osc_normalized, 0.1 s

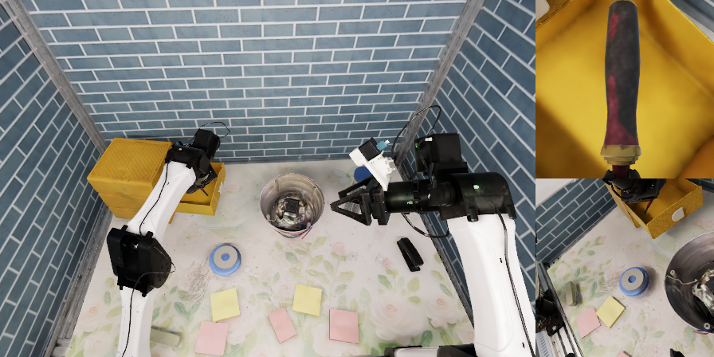R 270 -165 393, 31 82 -48, 75 -53 -41, 52. L 524 204 172, 46 27 -85, 57 -82 5, 8. Camera -57 -2 861, 65 -2 -76, -5 -100 -1

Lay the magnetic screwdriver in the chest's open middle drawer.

[0.000, 0.000, 0.000, 0.000, 0.000, 0.000, -0.13, 0.002, -0.002, 0.001, 0.000, 0.000, 0.000, 1.00]
